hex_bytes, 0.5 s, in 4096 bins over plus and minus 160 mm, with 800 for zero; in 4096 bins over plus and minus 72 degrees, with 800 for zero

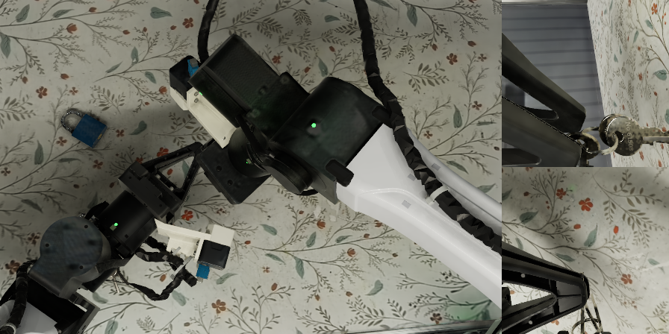R -14 621 109, -38 92 2, 69 27 67, 20. L -48 632 120, 66 15 74, -10 99 -11, 5. Camera 760, 3 99 16, 100 -3 0

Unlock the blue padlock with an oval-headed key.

7ED7ED8138097F87FDFFF800800800800800800F8F
